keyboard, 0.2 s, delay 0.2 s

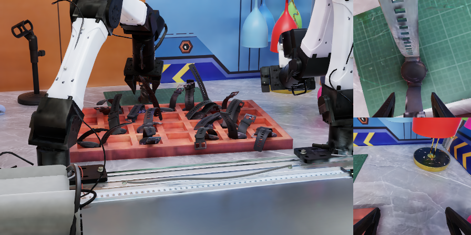R 289 389 1545, -5 40 92, 100 -4 7, 96. L -91 423 1583, -2 89 45, 99 7 -9, 53. Camera 471, 0 30 95, 100 0 0

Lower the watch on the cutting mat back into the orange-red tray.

L> a2 r44 s8 i1 l1 z22
